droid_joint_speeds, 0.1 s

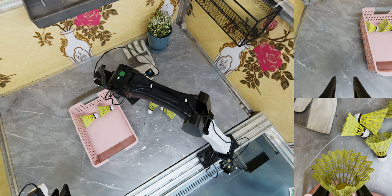R joints 36 135 134 -87 20 114, 405 -82 129, 23 -27 -93, -96 -22 -18, 40. L joints 1 24 36 -54 0 0, 185 303 173, 74 0 -67, 0 -100 0, 30. Camera 155 -3 754, 29 -17 -94, -48 -88 1

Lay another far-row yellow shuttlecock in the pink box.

[-0.01, 0.00, 0.03, -0.02, 0.00, -0.01, 0.61, 0.00, 0.00, 0.00, 0.00, 0.00, 0.00, 0.68]
